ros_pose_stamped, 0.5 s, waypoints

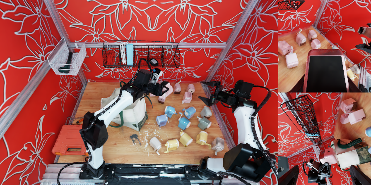R 360 -299 332, 70 65 -30, -43 4 -90, 87. L 392 -81 313, 39 -83 -41, -72 -55 43, 55. Camera -135 67 880, 65 0 -76, 0 -100 0
right_pose: {position: {x: 0.3597, y: -0.2990, z: 0.3321}, orientation: {x: -0.678, y: 0.437, z: -0.145, w: 0.573}}
right_gripper: {position: 0.0872}
left_pose: {position: {x: 0.3924, y: -0.0807, z: 0.3125}, orientation: {x: 0.796, y: -0.263, z: 0.374, w: 0.396}}
left_gripper: {position: 0.0552}

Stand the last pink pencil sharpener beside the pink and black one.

right_pose: {position: {x: 0.3637, y: -0.2658, z: 0.3516}, orientation: {x: -0.714, y: 0.324, z: -0.184, w: 0.593}}
right_gripper: {position: 0.0882}
left_pose: {position: {x: 0.3937, y: -0.1115, z: 0.3514}, orientation: {x: 0.751, y: -0.066, z: 0.397, w: 0.523}}
left_gripper: {position: 0.0147}
